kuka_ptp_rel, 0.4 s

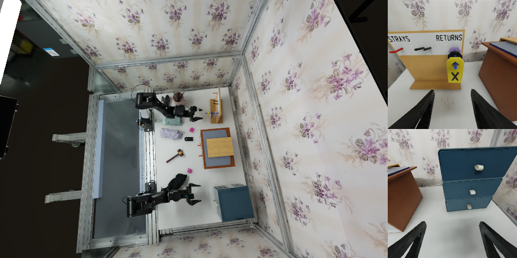R joints 1 90 13 65 6 3, 368 -310 124, 98 -8 -20, -9 -100 -3, 89. L joints -6 100 33 55 -1 1, 452 264 143, 98 -8 -20, -8 -100 -1, 63. Camera 352 -168 1279, 3 27 -96, 99 -11 0

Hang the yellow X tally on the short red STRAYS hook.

L: PTP_REL {A1 -0.02, A2 0.00, A3 0.34, A4 -0.54, A5 0.07, A6 -0.01}
L: GRIP(61.6)
